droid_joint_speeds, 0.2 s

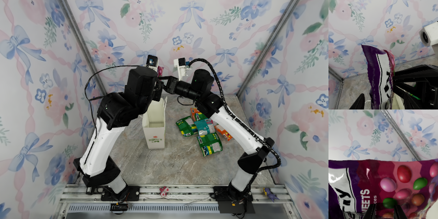R joints 42 103 115 -9 -23 42, 359 98 494, 42 90 6, 70 -28 -66, 24. L joints -46 94 143 -71 -35 -5, 318 121 522, 94 -15 -31, -20 -97 -14, 55. Camera -116 78 887, 62 -1 -78, 0 -100 1

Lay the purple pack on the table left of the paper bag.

[0.00, 0.00, 0.00, -0.01, -0.01, 0.00, 0.77, 0.02, -0.01, -0.01, 0.01, -0.01, 0.00, 0.82]
